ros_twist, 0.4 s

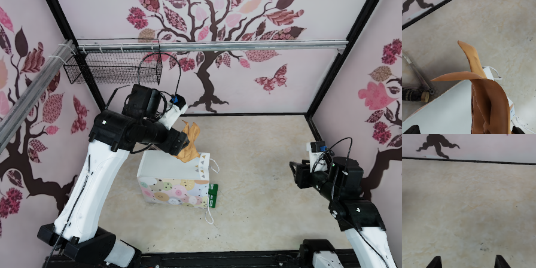R 256 -277 256, 86 18 -48, 17 -98 -7, 46. L 288 132 380, 49 -43 -76, -65 -76 1, 76. Camera -129 63 884, 64 -1 -76, -2 -100 0

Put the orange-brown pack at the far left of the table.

right_twist: {linear: {x: -0.008, y: 0.035, z: -0.042}, angular: {x: 0.30, y: 0.15, z: 0.01}}
right_gripper: {position: 0.045}
left_twist: {linear: {x: 0.037, y: 0.128, z: 0.000}, angular: {x: 0.01, y: 0.01, z: 0.48}}
left_gripper: {position: 0.073}
